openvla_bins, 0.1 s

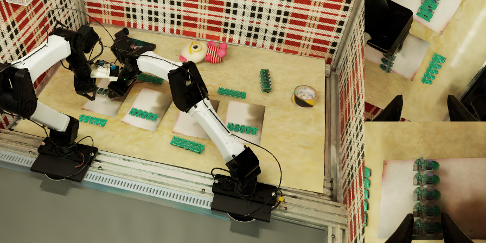R -265 -114 1499, -54 45 71, 29 -69 66, 36. L -313 -109 1349, 12 56 82, 13 81 -57, 58. Camera 1068, 0 -68 -73

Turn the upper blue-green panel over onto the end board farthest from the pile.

128 128 128 128 128 128 74 128 128 128 128 128 128 167
